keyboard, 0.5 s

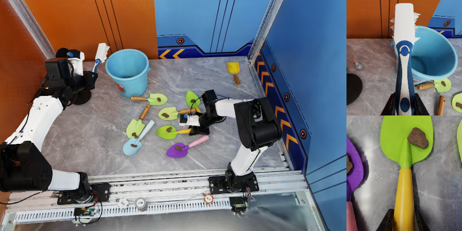R 87 862 452, -54 84 -2, -5 0 100, 23. L -332 629 586, 23 52 82, 97 -20 -15, 22. Camera 878, 0 85 53, 100 0 0

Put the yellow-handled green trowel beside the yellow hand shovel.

R> a10 r82 w35 i9 e1 l3 x23 L> x22
